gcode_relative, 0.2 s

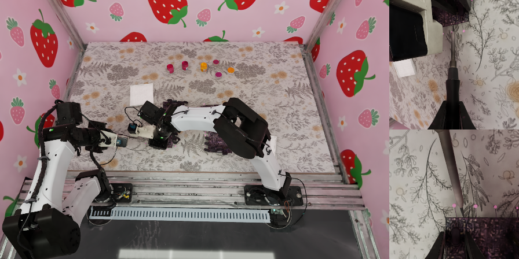R 197 139 16, 4 40 -91, 100 -10 0, 26. L 186 282 98, 44 -28 -85, -86 15 -49, 15. Camera -168 -40 832, 46 2 -89, 2 -100 -2

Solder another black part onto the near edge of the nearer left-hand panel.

T1 G91 G1 X0.3 Y-0.8 Z16.0 A-0.1 B0.0 C0.0 S26.7
T2 G91 G1 X0.0 Y4.6 Z4.4 A-0.3 B-0.6 C-0.2 S0.0
